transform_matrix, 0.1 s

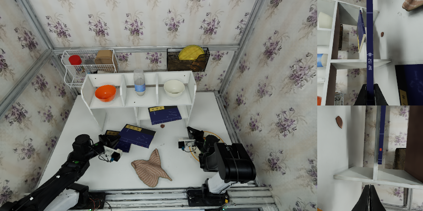R 335 -245 114, 91 40 -14, 13 5 99, 0. L 259 145 158, 63 -72 -28, -30 10 -95, 8. Camera -144 -63 876, 66 -1 -75, -2 -100 -1
right matrix: -0.405 0.131 0.905 0.335 0.914 0.047 0.402 -0.245 0.010 0.990 -0.139 0.114; gripper: 0.000
left matrix: -0.711 -0.305 0.634 0.259 -0.686 0.101 -0.721 0.145 0.156 -0.947 -0.281 0.158; gripper: 0.008

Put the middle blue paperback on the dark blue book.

left matrix: -0.729 -0.280 0.624 0.261 -0.671 0.114 -0.733 0.172 0.134 -0.953 -0.271 0.163; gripper: 0.000
